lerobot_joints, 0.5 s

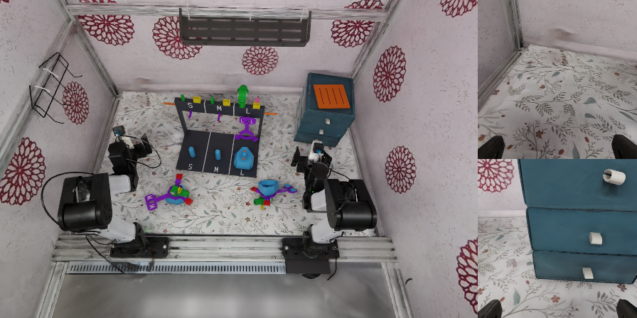R joints -1 90 9 69 6 1, 354 -327 115, 97 -11 -20, -11 -99 1, 93. L joints 9 90 24 46 -2 -4, 396 376 123, 93 18 -31, 21 -98 6, 93. Camera -150 -33 972, 48 -1 -88, 0 -100 2
{"right_j1.pos": -0.9, "right_j2.pos": 90.1, "right_j3.pos": 9.2, "right_j4.pos": 68.5, "right_j5.pos": 5.7, "right_j6.pos": 1.1, "right_grip.pos": 100, "left_j1.pos": 9.4, "left_j2.pos": 89.6, "left_j3.pos": 23.9, "left_j4.pos": 46.1, "left_j5.pos": -2.0, "left_j6.pos": -4.2, "left_grip.pos": 100}

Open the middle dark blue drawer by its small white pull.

{"right_j1.pos": -4.9, "right_j2.pos": 82.2, "right_j3.pos": 17.9, "right_j4.pos": 38.9, "right_j5.pos": 2.0, "right_j6.pos": 1.1, "right_grip.pos": 73, "left_j1.pos": 9.4, "left_j2.pos": 89.6, "left_j3.pos": 23.9, "left_j4.pos": 46.1, "left_j5.pos": -2.0, "left_j6.pos": -4.2, "left_grip.pos": 100}
